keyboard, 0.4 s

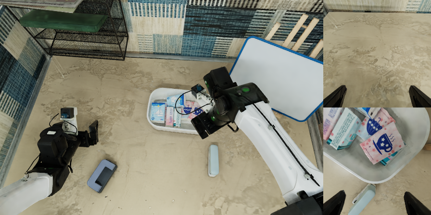R 155 643 246, -6 99 15, 85 -3 53, 91. L -292 704 269, 7 51 86, 100 0 -8, 93. Camera 762, -1 91 42, 100 1 0

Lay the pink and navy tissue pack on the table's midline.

R> a8 f4 w32 i1 q12 z2
